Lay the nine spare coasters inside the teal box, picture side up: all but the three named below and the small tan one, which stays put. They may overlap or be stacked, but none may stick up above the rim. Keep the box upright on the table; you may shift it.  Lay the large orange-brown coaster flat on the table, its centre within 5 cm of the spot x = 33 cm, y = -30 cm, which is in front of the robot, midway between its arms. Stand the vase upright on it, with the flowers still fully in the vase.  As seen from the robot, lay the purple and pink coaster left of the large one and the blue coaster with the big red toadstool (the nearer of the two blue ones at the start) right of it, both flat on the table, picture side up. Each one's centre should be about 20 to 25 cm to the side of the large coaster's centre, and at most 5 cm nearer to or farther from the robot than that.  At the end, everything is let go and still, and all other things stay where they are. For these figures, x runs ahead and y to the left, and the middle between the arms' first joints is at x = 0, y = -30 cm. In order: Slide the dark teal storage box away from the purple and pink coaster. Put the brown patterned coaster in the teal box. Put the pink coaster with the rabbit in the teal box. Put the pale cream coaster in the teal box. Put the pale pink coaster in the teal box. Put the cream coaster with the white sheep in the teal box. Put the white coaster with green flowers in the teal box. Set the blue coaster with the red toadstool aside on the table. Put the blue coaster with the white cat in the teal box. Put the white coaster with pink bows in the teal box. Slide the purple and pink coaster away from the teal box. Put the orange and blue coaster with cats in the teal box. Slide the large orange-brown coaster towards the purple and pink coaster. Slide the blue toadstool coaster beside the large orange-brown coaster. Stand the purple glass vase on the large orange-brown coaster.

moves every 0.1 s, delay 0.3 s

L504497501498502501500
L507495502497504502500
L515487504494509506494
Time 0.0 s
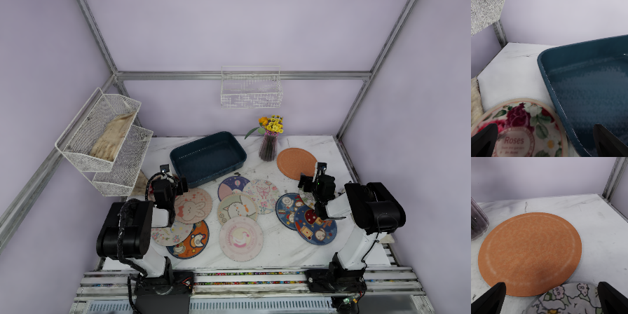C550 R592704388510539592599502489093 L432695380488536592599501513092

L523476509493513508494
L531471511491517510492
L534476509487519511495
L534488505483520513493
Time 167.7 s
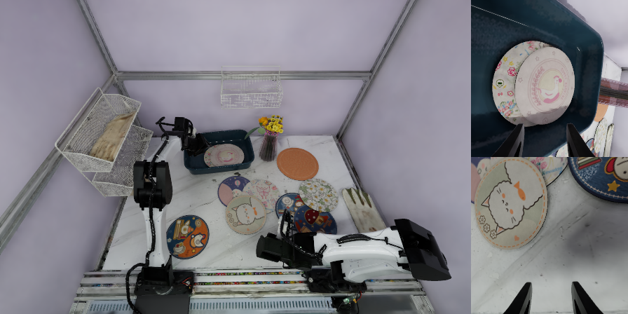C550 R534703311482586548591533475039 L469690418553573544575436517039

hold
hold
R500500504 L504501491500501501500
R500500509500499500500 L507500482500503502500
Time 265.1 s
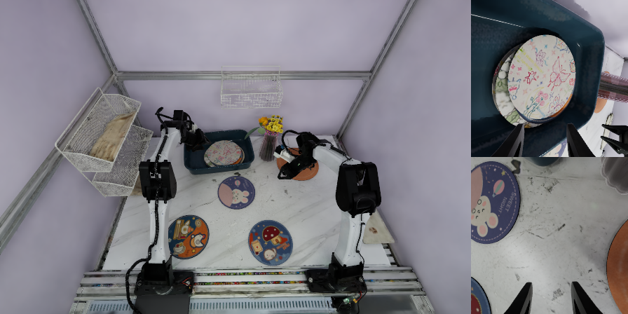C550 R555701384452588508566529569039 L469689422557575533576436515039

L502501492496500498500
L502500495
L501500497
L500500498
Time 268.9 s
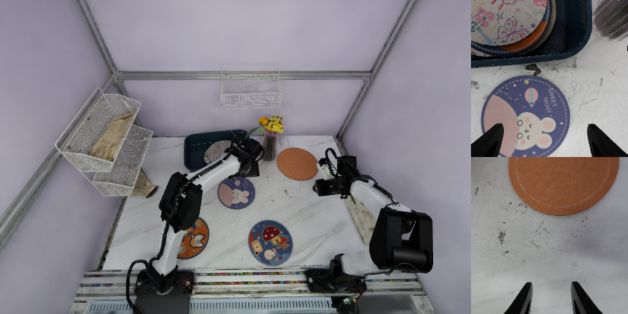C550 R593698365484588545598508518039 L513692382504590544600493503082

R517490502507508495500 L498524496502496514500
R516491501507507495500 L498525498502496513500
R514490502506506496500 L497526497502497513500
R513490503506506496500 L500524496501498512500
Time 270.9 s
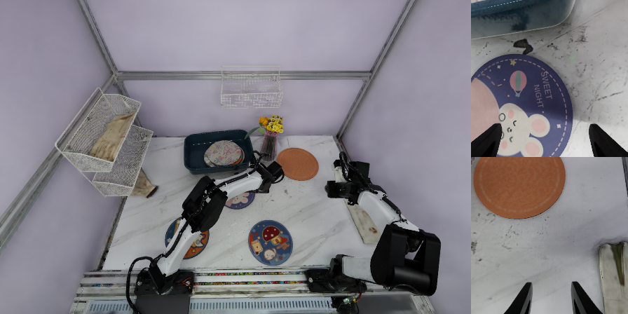C550 R604694363499583555600500501039 L519709375482587547598516507084

L500496500
L500496500
L501496500
L501496500
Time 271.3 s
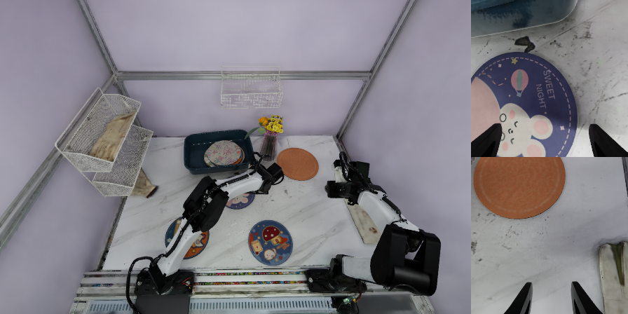C550 R604694363499583555600500501039 L518710375480586547598518507084

L501496500
L501496500
L501496500
L501501501
L501506502500499499500
L501512503
L501517504
L500521503
L499523502
L500523502
L500522502
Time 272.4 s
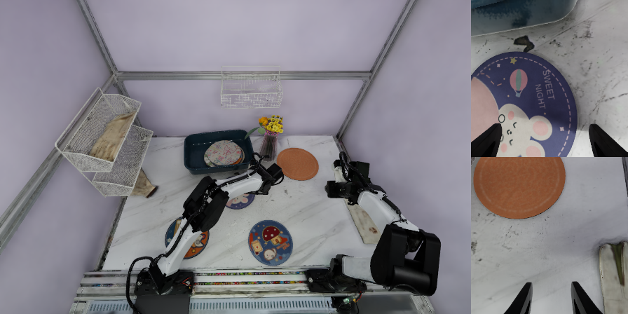C550 R604694363499583555600500501039 L518711375481586547598518507084

L500520502
L499519502
L494516501
L488516500
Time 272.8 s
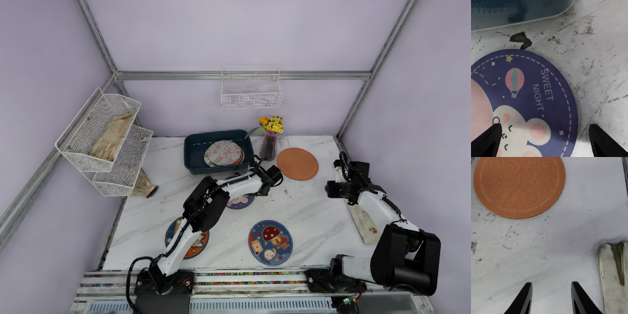C550 R604694363499583555600500501039 L518713375482586548598517507084

L479515498
L473508501
L464506501
L460506501
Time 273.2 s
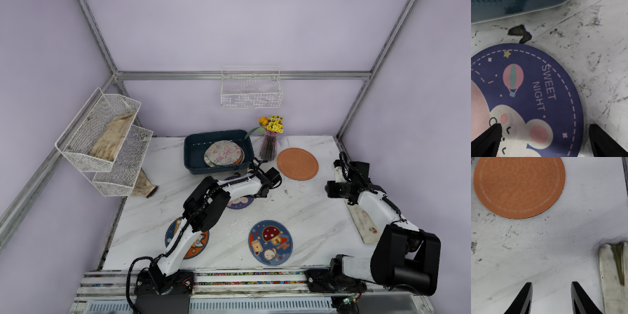C550 R604694363499583555600500501039 L517716374482586548598517507084

L460506500
L462506499
L462506499
L463506498
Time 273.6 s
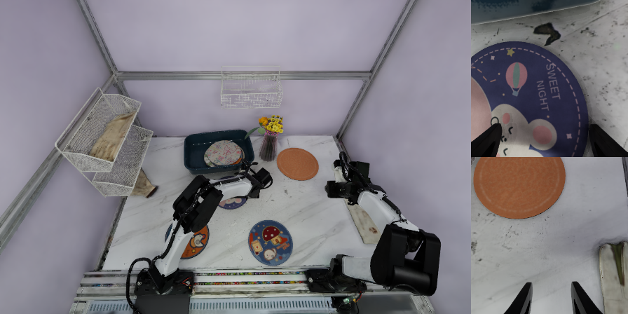C550 R604694363499583555600500501039 L506716374481585548598517509084

L462506498
L463506498
L463506498
L464506498
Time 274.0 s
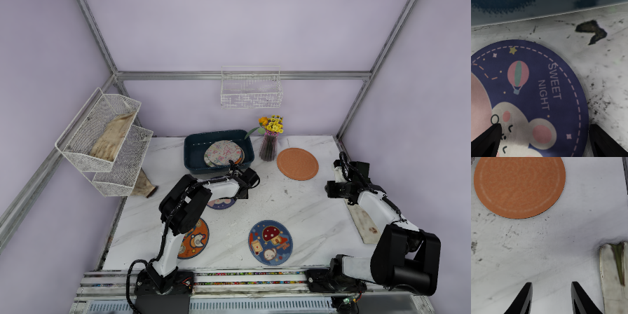C550 R604694363499583555600500502039 L495716373481585548598517509084

L464506497
L464506497
L464506497
L464506497
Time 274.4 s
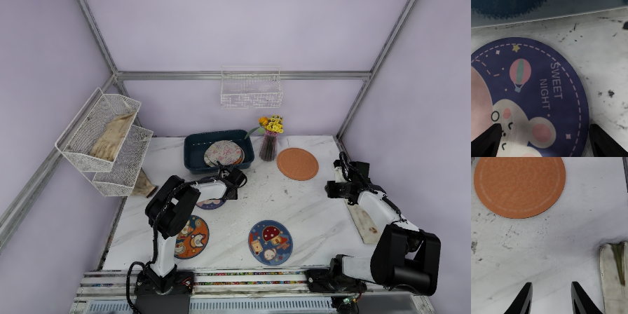C550 R604694363499583555600500502039 L482716372481586548598517509084

L464506497
L465506497
L473506498498502501500
L482505499498502501500
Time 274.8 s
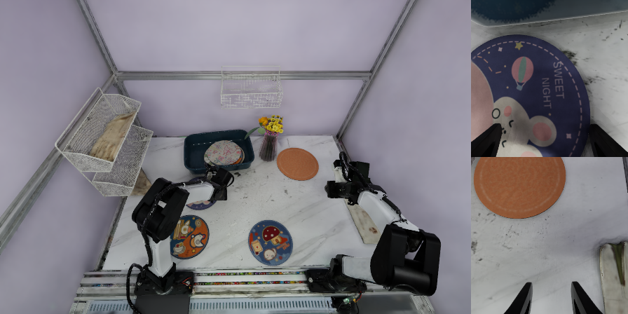C550 R604694363499583555600500502039 L470716371481586548598517510084

L496503499498503500500
L503500499
L506493499
L509485499
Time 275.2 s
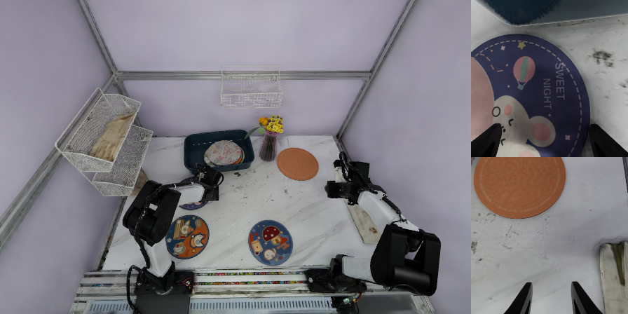C550 R604694363499583555600500502039 L464716371480586548598517509084

L508478501
L508472504
L506477505
L504486505
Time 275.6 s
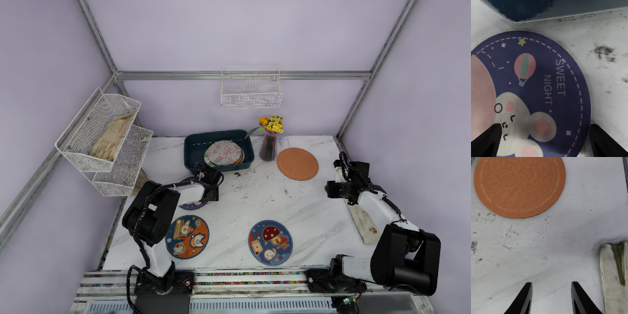C550 R604694363499583555600500502039 L464714370480587545598519507084

L504493504
L504495505
L505495506502499498500
L506494507503499498500
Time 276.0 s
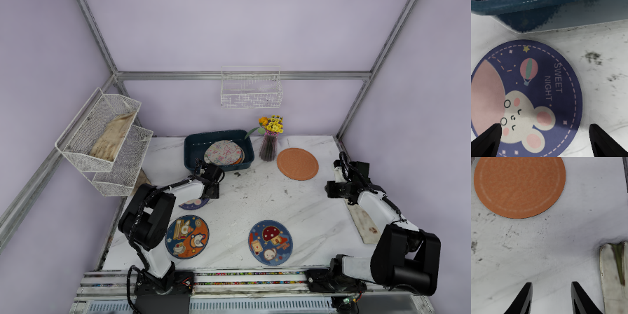C550 R604694363499583555600500502039 L465710370480587545598519507084

L505495507503499498500
L504497505
L502499503
L501500502
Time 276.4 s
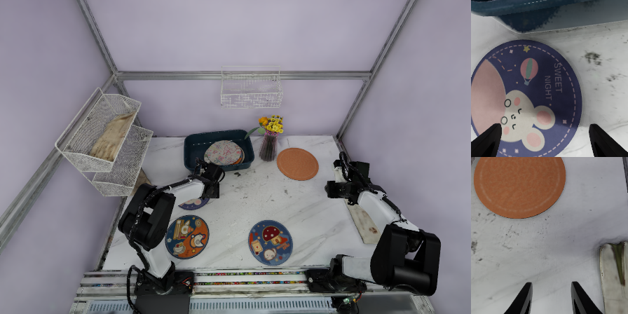C550 R604694363499583555600500502039 L465709370480587546598519507084

L501500502
hold
hold
hold
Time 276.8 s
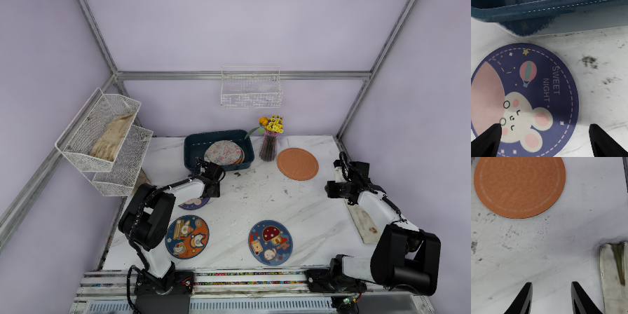C550 R604694363499583555600500502039 L466708371480586547598518508084

hold
hold
R490501497 L497501496499501499500
R480502494499500501500 L494500493499501498500
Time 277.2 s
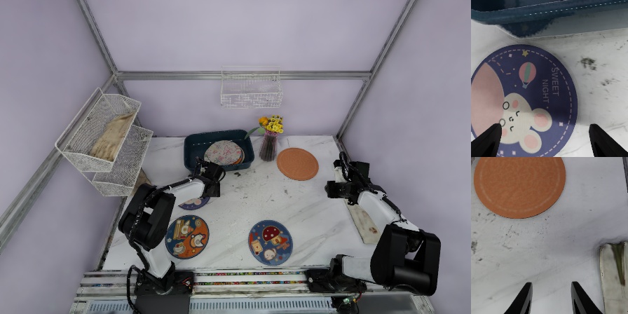C550 R604694363499583555600500502039 L466708371481586547598517508084

R468503489499500502500 L490500487499502496500
R463501486499501502500 L488500481498502495500
R462500484499502502500 L485499479498502494500
R477499489499504501500 L489500486498502496500
R478501488499505501500 L490502485498503496493
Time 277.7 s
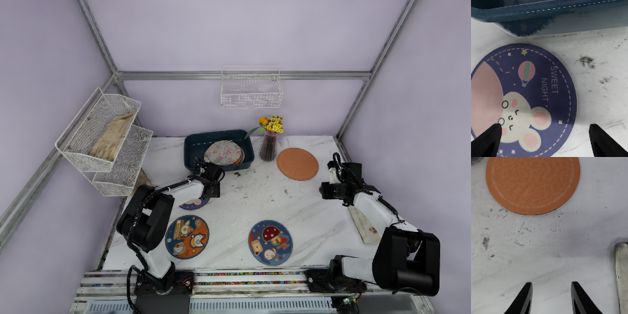C550 R596695362496584554600502505039 L466708370483586547598515508084

R475502487499505501500 L490503483498504495493
R466502485499503502500 L486503478497504494500
R476500489500503502500 L489501484498503495500
R479501490500505501500 L491500485498503495500
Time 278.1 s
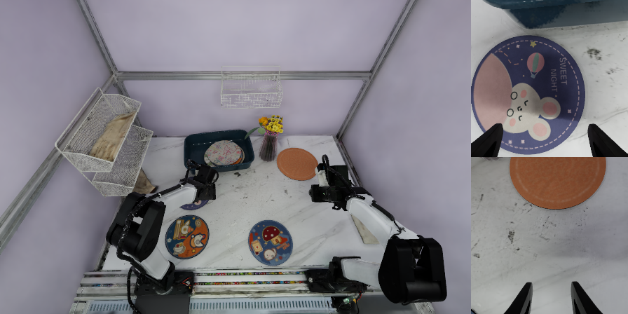C550 R583696358492585552600505506039 L462707366487587547599511507078

R476501488499505501500 L491503483498504495500
R466502486499504501500 L488504478497504495500
R478501489500505501500 L491503482497504496500
R479501491500506501500 L492502483498504496491
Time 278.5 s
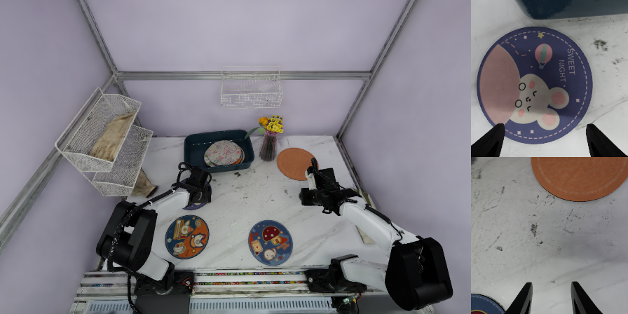C550 R571696354489586550599509508039 L458706362492588547600506506078

R477502491500506501500 L491504481497504495491
R467503489499504501500 L487505476496504495500
R477501493500504500500 L491504481497504496500
R478498497501506501500 L492505480496505495500
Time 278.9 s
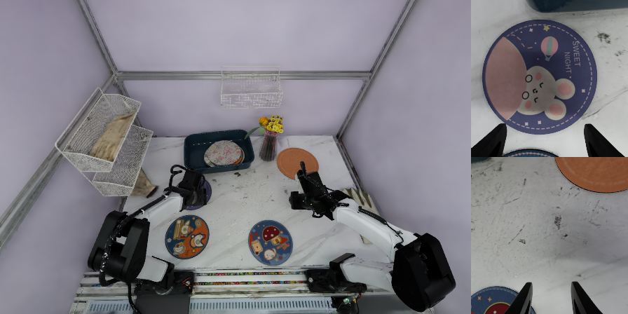C550 R560697350486586549599512508039 L455705358496588547600501505070

R473494498502506502500 L492507478496505495500
R463493497502505503500 L488507474495504494500
R473493499502504502500 L493506478496504496500
R474494500503505502500 L494506479496505495491
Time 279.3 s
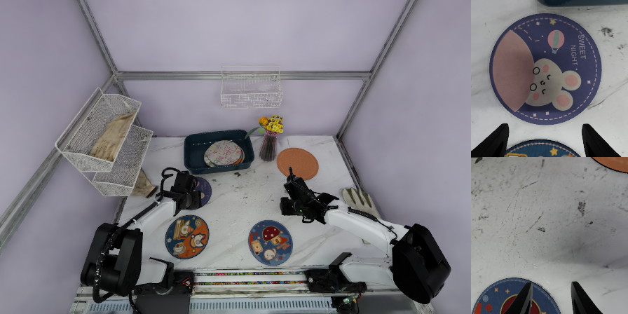C550 R552700346485588545599513509039 L452704356500588548600497504070

R471494499503505502500 L494507477496505495491
R462495496503504503500 L490508474495505494500
R471493499503504503500 L494507477496505495500
R472492501503505503500 L496507478496506495500
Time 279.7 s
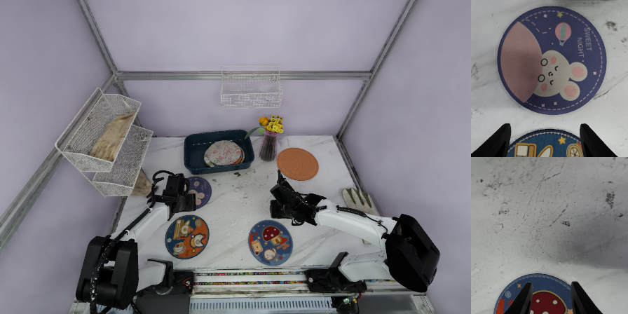C550 R540701342483588543598515509039 L448704352505588547600493504061

R468492501504505504500 L496508476495506494500
R460494498503503503500 L493507474495506494500
R470495498503503503500 L496507478496505495500
R470494500503504503500 L498507477496506494492
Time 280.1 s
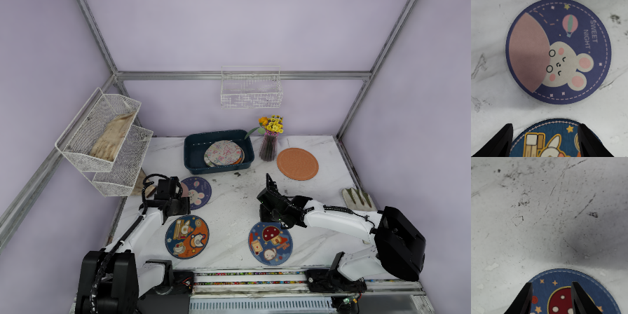C550 R531701339481589542598517508039 L445703348508588547599490503061

R467493500504504504500 L498508475496506493492
R458494497503503504500 L495507473496506492495
R469495498503503503500 L500507477496506494500
R469495499503503503500 L502507478496507493495
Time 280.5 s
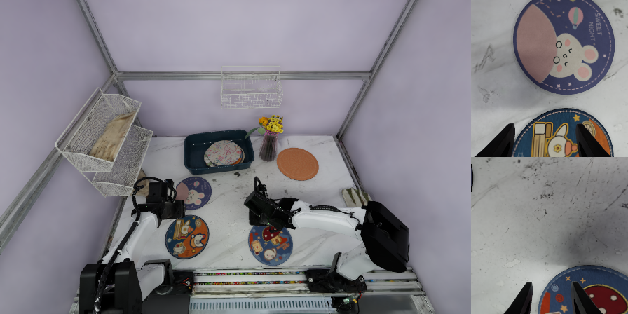C550 R520702336478589540598520508039 L441702344511588546599486502056

R467495499503504503500 L501508476496507492495
R458495496503503504500 L497507474496506492500
R470496497503502502500 L502506478497507493500
R472497497503503502500 L504506478497508492500
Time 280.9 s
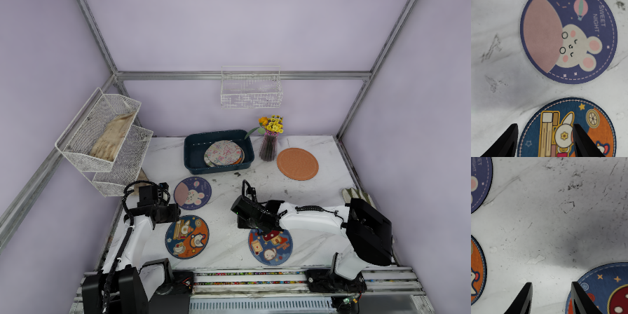C550 R507702333475589539597524508039 L437702340516588544598482502049

R469497497503503502500 L503505477498508491500
R460497495502502503500 L500504476498507491500
R470498496502502502500 L505503480499507492500
R472499496502502501500 L506502481499508491491
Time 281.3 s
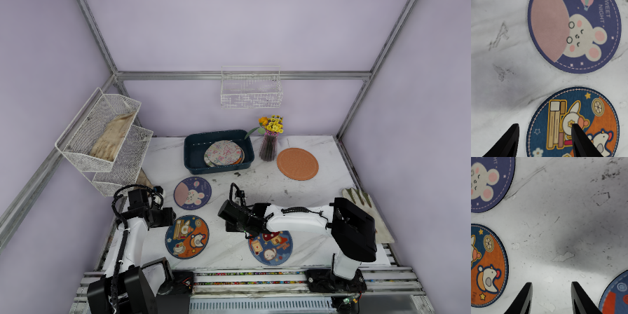C550 R496703330472588538596527508039 L433702335519588543598478501049

R471499496502503501500 L505500481500507491491
R466499494502502502500 L502500481500506491500
R472500494 L505499485500507491500
R480504497 L507502489501507492500
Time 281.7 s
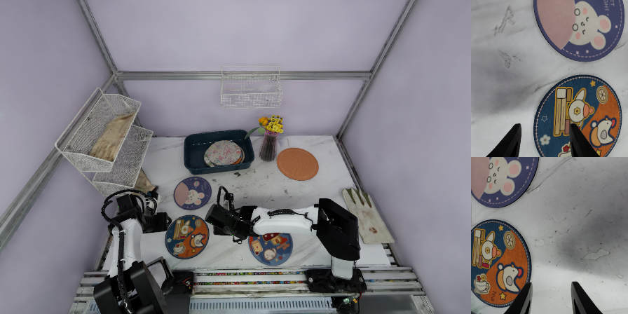C550 R485703327469588537595530508039 L430703330524588541597474500040

R485507500502502500500 L508505492501506493500
R488509502503502499500 L507506493502505493500
R490509502503502500500 L508508493501504493500
R488505502503502501500 L509508493501504493500
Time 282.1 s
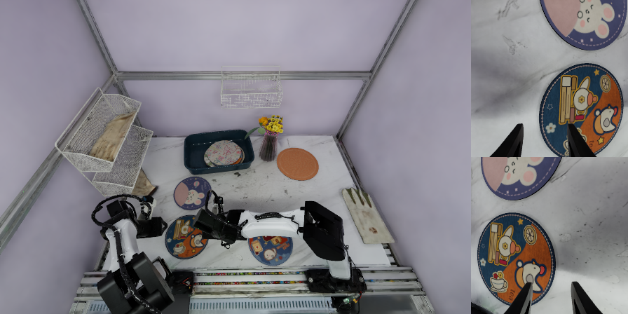C550 R476705324467587536594532509039 L428704327527588539596471498040

R490500503504501501500 L511506494501504493500
R491499504504501502500 L512508494501503493500
R493501504504501502500 L512510495501502493500
R494504504504501501500 L512512495501502494500
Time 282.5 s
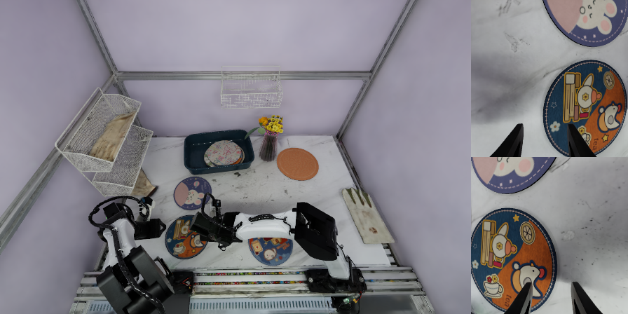C550 R475709323469588535595531508039 L427705326529588538595470497040

R496508504504501501500 L511513496502501494500
R497509504504501500500 L510510497502501494500
R498507503504501500500 L510507497502501494500
R500506503503501499500 L510504498502502494500
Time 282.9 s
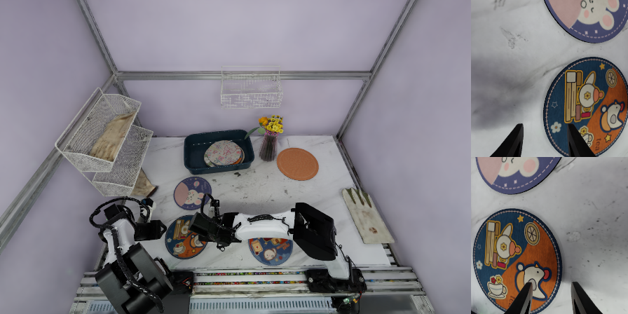C550 R473709324467587535594532508039 L428708325530588538595470496040

R501505503503501498500 L511503497502502494500
R502506503503501498500 L512503496501501494500
R502505502503501498500 L512503496501501494500
R502504502503501499500 L510502496501501495500
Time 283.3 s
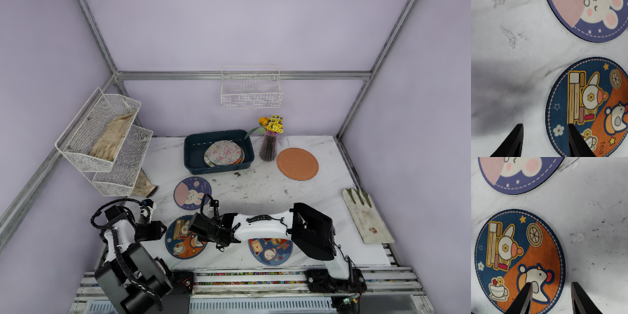C550 R472709324466587536594534508039 L427709326530587538595470495040

R501502502503501499500 L506500498501501496500
R501501502 L504499499
R501501502 L503500499
L502500498
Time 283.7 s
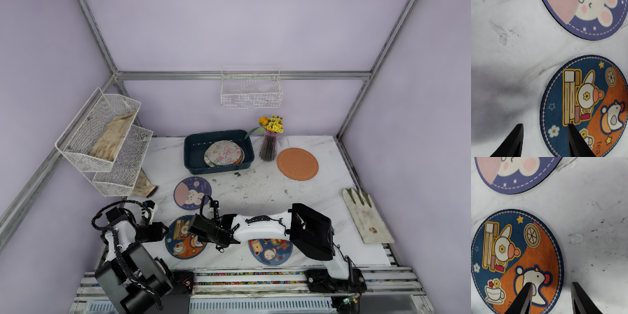C550 R473711324467587537594532508039 L429709325533586539594466494040

L501501498
hold
hold
hold
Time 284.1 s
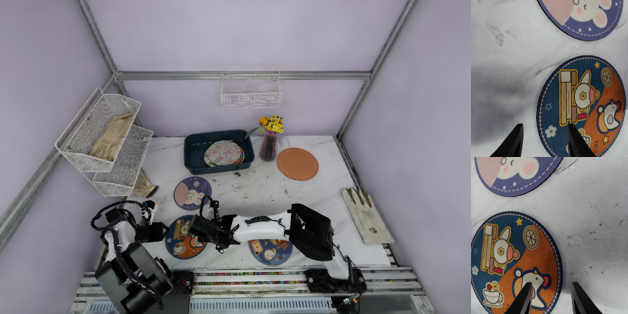C550 R473711325468586539594532508039 L430709325535585539593465494040

R500504498 L500504498
R500508496 L501508496
R500513494 L502513494
R499516492 L501516495
R498514494 L499513498
R497511497 L497510502502500503500
